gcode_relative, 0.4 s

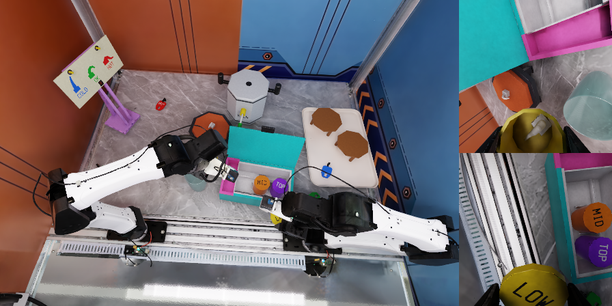R 41 -166 179, 19 38 -90, 96 -26 9, 58. L 206 62 206, 49 -19 -85, -76 38 -53, 56. Camera -141 -9 913, 46 1 -89, 6 -100 2

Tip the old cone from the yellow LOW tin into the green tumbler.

T1 G91 G1 X0.0 Y0.0 Z0.0 A0.0 B0.0 C0.0 S55.0
T2 G91 G1 X-2.3 Y20.6 Z-1.5 A5.2 B-3.8 C-1.0 S49.7
